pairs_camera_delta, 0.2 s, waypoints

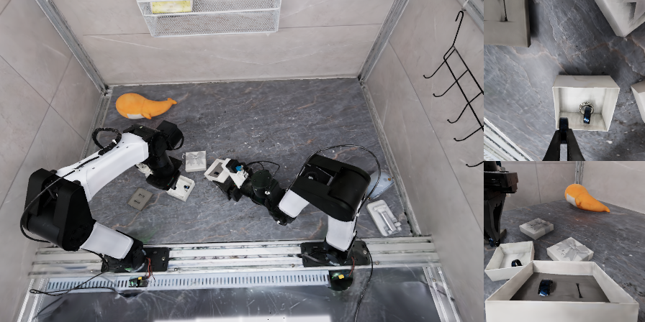R -63 45 835, -80 -36 47, 56 -73 39, 69. L -226 78 821, 4 56 83, 42 -76 49, 8. Camera 829, -2 -49 -87

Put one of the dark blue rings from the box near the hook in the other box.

R: position x=+0 y=+0 z=+0 grip=-4 | L: position x=-3 y=-10 z=+2 rotation rx=+4.2 ry=-1.0 rz=+0.4 grip=-7
